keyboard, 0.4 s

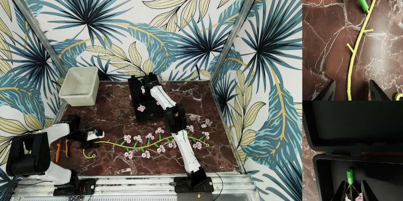R -56 841 610, -35 92 18, 93 32 18, 26. L -313 860 326, 56 83 6, 13 -2 -99, 55. Camera 880, 1 80 60, 100 -1 0

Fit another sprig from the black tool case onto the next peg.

R> f11
